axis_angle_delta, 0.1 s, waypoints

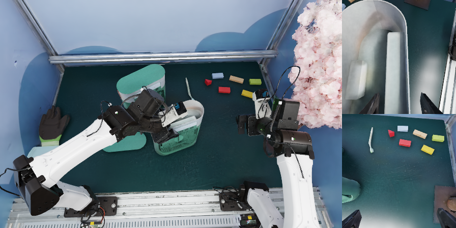R 249 -309 240, 69 6 -72, 9 -100 0, 95. L 220 -23 234, 21 -62 -75, -95 -33 1, 54. Camera -106 -4 894, 50 -2 -86, -4 -100 0

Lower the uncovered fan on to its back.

right position: 0.0 0.0 0.0; rotation: -0.55 -0.47 -0.69 0.1
left position: 0.4 -0.3 0.1; rotation: 0.41 -0.68 0.60 0.4; gripper: 5.4
